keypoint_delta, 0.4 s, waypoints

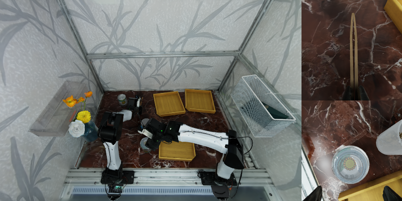R -25 728 300, -42 88 20, 42 0 91, 81. L -129 841 627, 17 69 71, 98 -2 -21, 8. Camera 888, -3 76 64, 100 3 0

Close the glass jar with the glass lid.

R496507496500502496505502504 L497502502490492509506491506
